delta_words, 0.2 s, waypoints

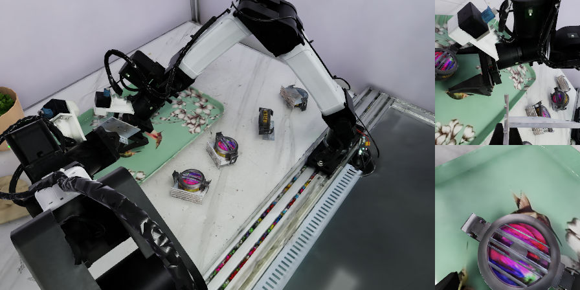R -251 624 584, -68 67 -29, -36 4 93, 92. L -208 486 449, 22 38 90, 81 -59 5, 2. Camera 648, 1 75 66, 100 -1 0

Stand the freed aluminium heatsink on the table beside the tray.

R left 8 up 65 away 6 tipaway 1 tipleft 7 open 1 L right 4 up 1 away 1 tipnear 3 ccw 1 tipright 4 close 2
